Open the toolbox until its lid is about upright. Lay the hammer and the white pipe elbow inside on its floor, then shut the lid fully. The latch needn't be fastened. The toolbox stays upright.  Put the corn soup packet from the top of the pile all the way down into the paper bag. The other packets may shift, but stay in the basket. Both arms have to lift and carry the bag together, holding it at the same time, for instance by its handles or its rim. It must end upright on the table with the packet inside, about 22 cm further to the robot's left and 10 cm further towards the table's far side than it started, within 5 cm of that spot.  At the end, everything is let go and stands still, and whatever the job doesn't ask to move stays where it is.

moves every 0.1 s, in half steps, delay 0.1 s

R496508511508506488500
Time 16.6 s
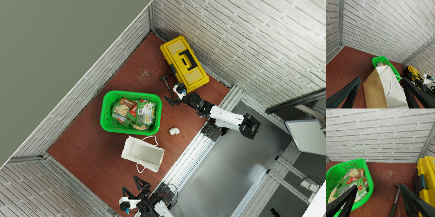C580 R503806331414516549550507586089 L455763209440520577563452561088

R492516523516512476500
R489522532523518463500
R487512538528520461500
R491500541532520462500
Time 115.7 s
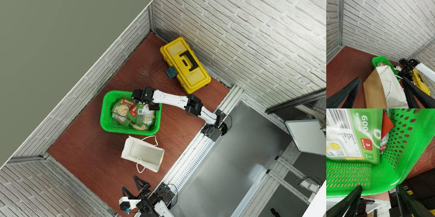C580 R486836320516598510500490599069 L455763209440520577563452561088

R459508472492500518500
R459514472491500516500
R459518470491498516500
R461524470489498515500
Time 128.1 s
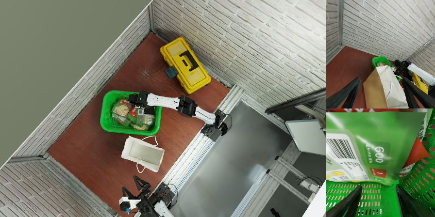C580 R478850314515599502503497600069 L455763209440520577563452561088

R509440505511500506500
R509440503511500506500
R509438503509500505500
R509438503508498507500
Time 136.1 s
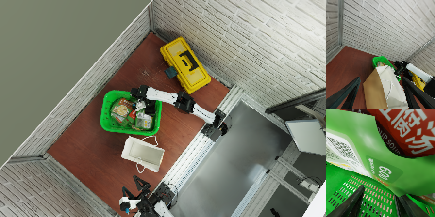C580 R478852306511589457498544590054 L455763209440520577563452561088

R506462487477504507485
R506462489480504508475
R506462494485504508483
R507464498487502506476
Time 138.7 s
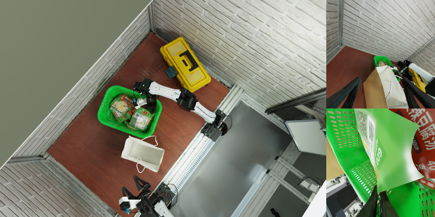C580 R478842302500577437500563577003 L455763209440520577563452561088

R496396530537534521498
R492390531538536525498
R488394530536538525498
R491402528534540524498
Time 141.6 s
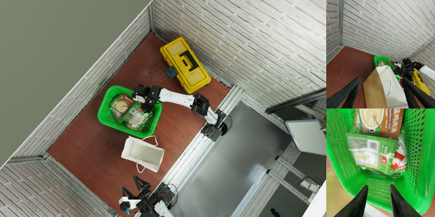C580 R469833307471592473542538583044 L455763209440520577563452561088

R491534516511506497500
R491530514509506499500
R489520513509506499500
R489516513509506499500
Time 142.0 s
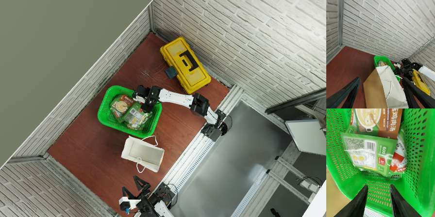C580 R469836308472592473543537582044 L455763209440520577563452561088

R489514513509506499500
R489514513509506499500
R490514511509504499500
R492510510508504501500
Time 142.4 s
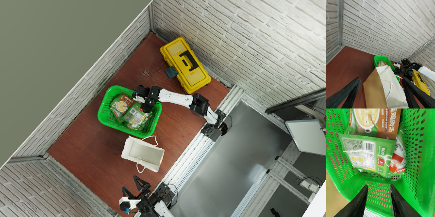C580 R468837309472593475544535582044 L455763209440520577563452561088

R494506506506502500500
R497500503
hold
hold
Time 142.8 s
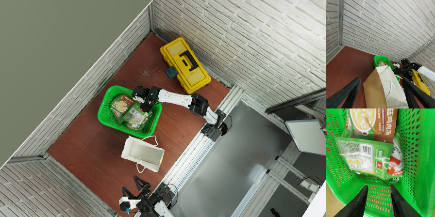C580 R468838309472593478545533583044 L455763209440520577563452561088

hold
hold
R496498494497516501505
R493498489496532501505
R490496486495544503507
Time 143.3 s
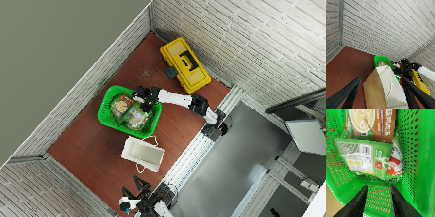C580 R467839309472594479550533580048 L455763209440520577563452561088

R487486487496550505505
R484472492497556508507
R480458498498558512505
R480456498500560513507
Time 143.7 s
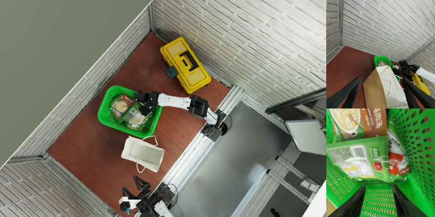C580 R467842306471594483566533568056 L455763209440520577563452561088

R482460498498560512505
R482466498499560510508
R484466499499560510506
R485466499499560510507
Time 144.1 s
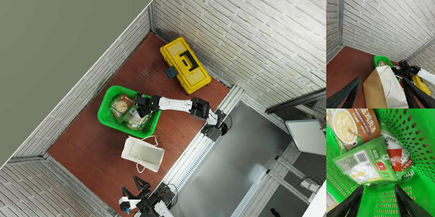C580 R464841303466594492583534545066 L455763209440520577563452561088

R487466500499560510505
R487464502499562510507
R487464502499562510505
R487466502499562510507
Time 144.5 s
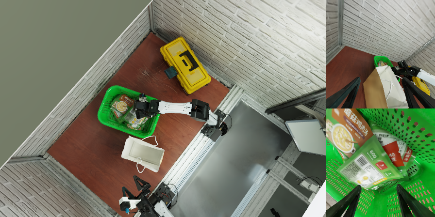C580 R462841301465594500592534520075 L455763209440520577563452561088

R485466501501562511505
R481478500501562511506
R477488499501560511500
R480494504501546509500
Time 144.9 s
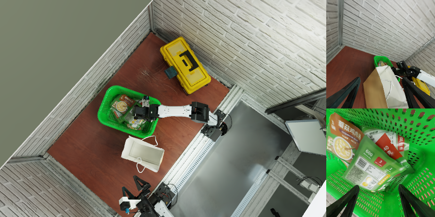C580 R461840299465593508593536498082 L455763209440520577563452561088

R483506507502542507500
R484508510503536505500
R483506507503534505500
R484502503503530505500
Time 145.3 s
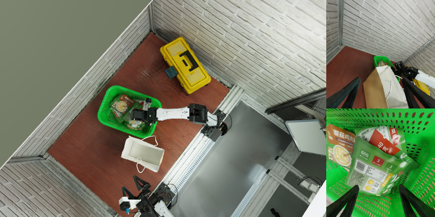C580 R460843298466593514591536480082 L455763209440520577563452561088

R485496506503522505500
R487496506503520505505
R487498506503522503505
R488502504503524503500
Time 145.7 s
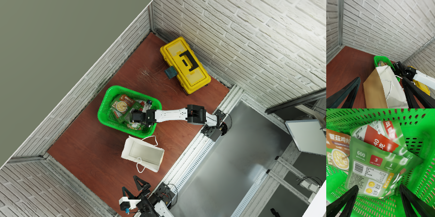C580 R458845297466593516588537471086 L455763209440520577563452561088

R491500503504518501500
R497496508504512501500
R498492512506508502500
R500490513506504500500
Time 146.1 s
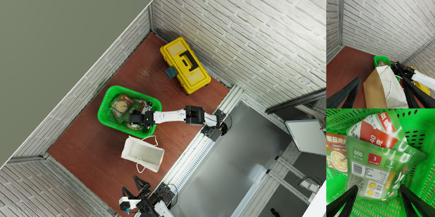C580 R457846296467593518586538464087 L455763209440520577563452561088

R500490513506504500500
R499490510506502500500
R499492508
R500496506
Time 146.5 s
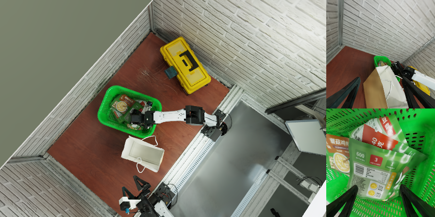C580 R457845297467592520585539464087 L455763209440520577563452561088

R503498503
hold
hold
hold
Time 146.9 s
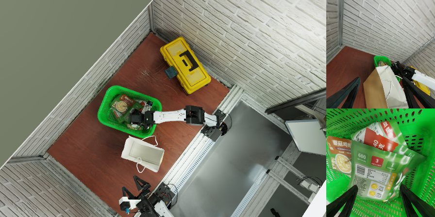C580 R457845298467592522585539464087 L455763209440520577563452561088

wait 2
R501502498499500502500
R503508499501500504500
R500514500502500507500
R497520501502500507500
R493514502501500509500
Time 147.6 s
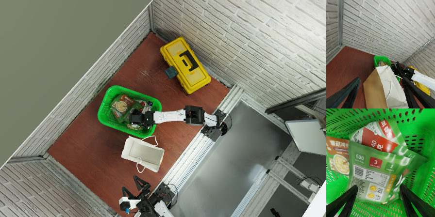C580 R458848298467592522585539464087 L455763209440520577563452561088

R489510503501500509500
R488512504502500507500
R489516507503500505500
R489516507504500508500
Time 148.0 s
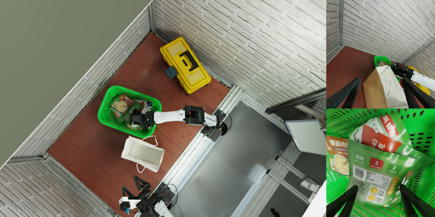C580 R455847298463590523583543464087 L455763209440520577563452561088

R491518510506500508500
R491514510507498511500
R488504511508498515500
R484494511509498518500
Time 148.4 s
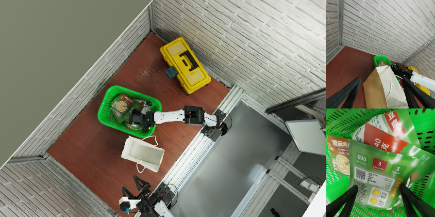C580 R454848299459588525581547465087 L455763209440520577563452561088

R484490511510498520500
R481482513511498523500
R480476515511498523500
R478468516511500523500
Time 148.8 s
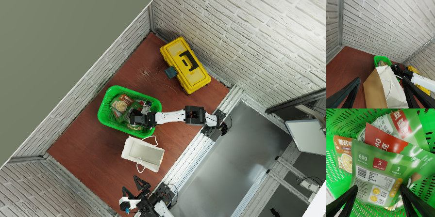C580 R452848300453584527578554467087 L455763209440520577563452561088

R475460517511500523500
R478452516510500522500
R480444515510500522500
R486448510506498519500
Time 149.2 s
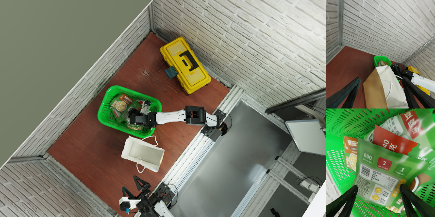C580 R449845301448580530574560469087 L455763209440520577563452561088

R493454508506498515500
R496464507504498512500
R500470506503498509500
R500474506501498509500
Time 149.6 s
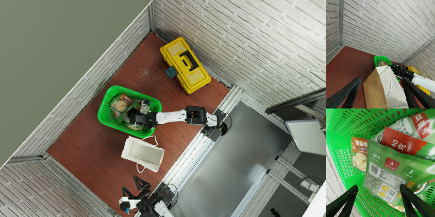C580 R448843302446578531572562469087 L455763209440520577563452561088

R501474504502498507500
R499474504502500507500
R497480503502500507500
R499492504
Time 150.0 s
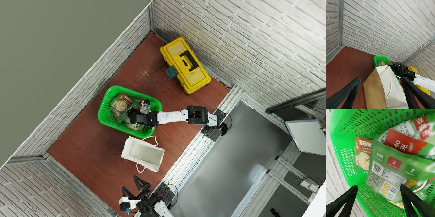C580 R448840302443576531571564471087 L455763209440520577563452561088

hold
R502506501
R500504500
R500506500
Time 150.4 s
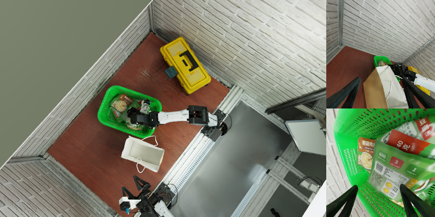C580 R448839302442575532569566471087 L455763209440520577563452561088

R500504500
R500504500
R500504500
R500504500
R500504500
R500504500
R484494510494500492495
R468486521490502484495
R457492522486500479488
R465518522484500472491
R493556508484496465487
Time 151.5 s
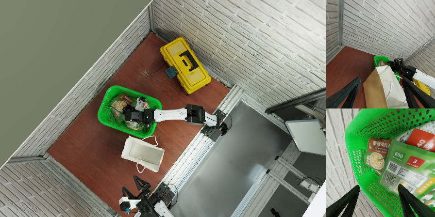C580 R440832306443576532569565468077 L455763209440520577563452561088

R507574498483496463491
R518574489485494468489
R516562489487496475494
R514548490490496484500
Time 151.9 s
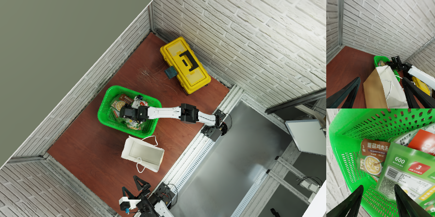C580 R439839307453584528577554465062 L455763209440520577563452561088

R504538493493498489500
R495530496494498494500
R489528501494498494500
R481524506494498494500
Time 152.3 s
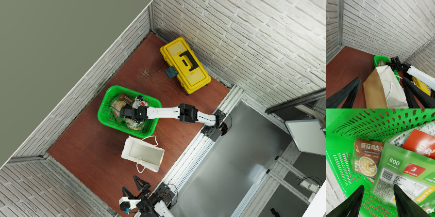C580 R440841307456586526579551465060 L455763209440520577563452561088

R478520510494498494500
R477520511494498494500
R479522512494496492500
R480528510495496490500
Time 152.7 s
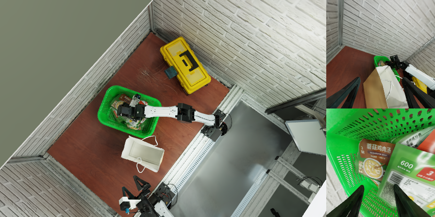C580 R435841310455585526578552464060 L455763209440520577563452561088

R482530509495496490500
R487532506496496492500
R490532505496496492500
R493530502496496494500
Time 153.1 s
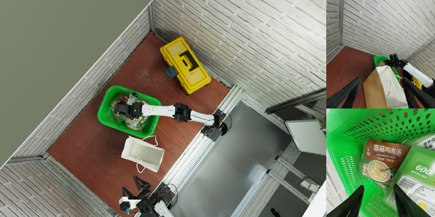C580 R431841312455585527578552465060 L455763209440520577563452561088

R491528501496496494500
R499518497496496494500
R500506494497496497500
R508490490497496501505
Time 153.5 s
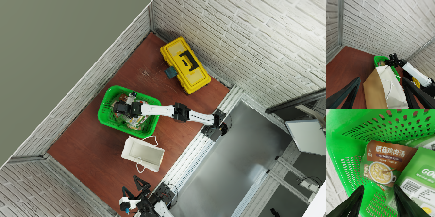C580 R430841313455585527578552465060 L455763209440520577563452561088

R510472489499498504505
R520452483500498506514
R521422480501498511511
R530414474502498513518
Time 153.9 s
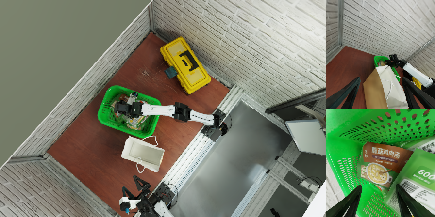C580 R432841313456586527579551465072 L455763209440520577563452561088

R532414466503498516512
R531440464503498511507
R521460469501500511500
R512476477499502508500
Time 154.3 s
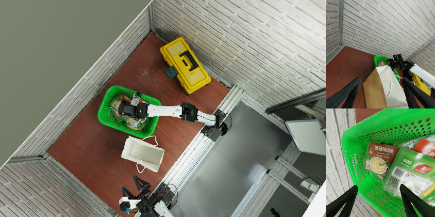C580 R438831310452583528577555467087 L455763209440520577563452561088

R512486483500502506500
R512484483500502506500
R513478481499502508500
R511470480499500510500
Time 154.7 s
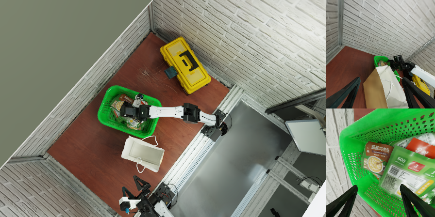C580 R441833308453583528577555467087 L455763209440520577563452561088

R505470485499500510500
R500472487499500510500
R497478491499502508500
R497482489498502506500
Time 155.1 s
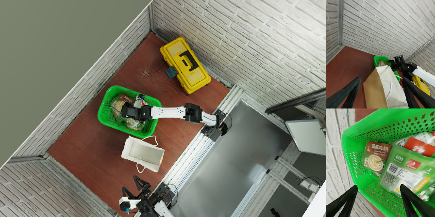C580 R442831307451582529576557468087 L455763209440520577563452561088

R499482489
R499482489
R499484491
R500486494
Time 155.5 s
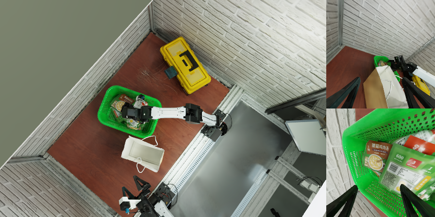C580 R442830306450582528575557467087 L455763209440520577563452561088

R501490498
hold
hold
hold
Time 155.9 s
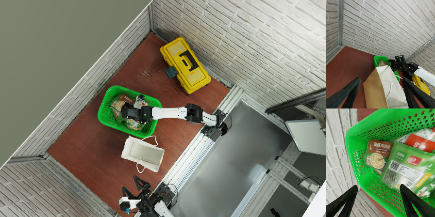C580 R442828306449581528574558467087 L455763209440520577563452561088

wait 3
R499504497509486492500
R497506497517474487500
R495508496525464481500
R493510496529458476500
R494518494532454473500
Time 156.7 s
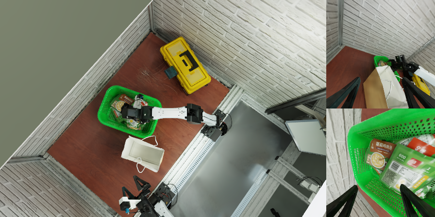C580 R441826305448581529579558481087 L455763209440520577563452561088

R496536494532454468500
R499550496533454464500
R499552496533454463500
R497546497533452464500
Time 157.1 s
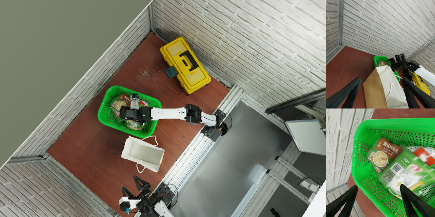C580 R441825304450582529586552503087 L455763209440520577563452561088

R497540497534452467500
R497538497534452467500
R497540497534454467500
R495542496535454465500
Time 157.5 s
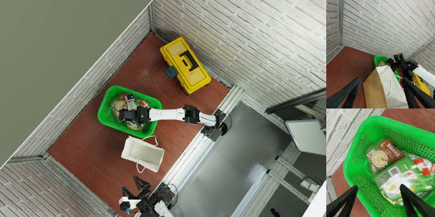C580 R440826304453583531588539528087 L455763209440520577563452561088

R497544497535454465500
R499544497533454464500
R499542497533454464500
R495548496532454466500
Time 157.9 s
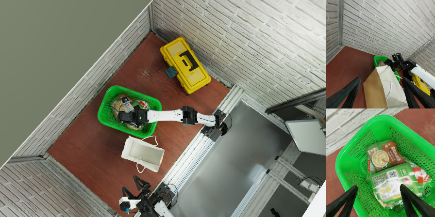C580 R439828302456583534582521554087 L455763209440520577563452561088

R494556494534452467500
R494562494530458468500
R494562494526464473500
R493560496521472475500
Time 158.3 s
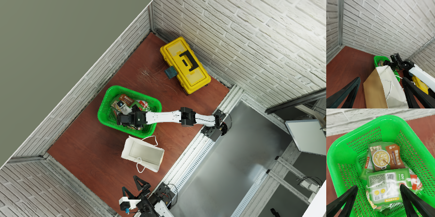C580 R439830301458583537572506569087 L455763209440520577563452561088

R492552497517476480500
R492554497516478482500
R491554497516478482500
R491552497513482485500
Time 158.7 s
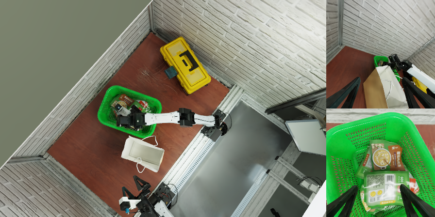C580 R438833301459583538563495577087 L455763209440520577563452561088

R493554496509488486500
R494552498506492487500
R496548499504494489500
R496546499503496491500
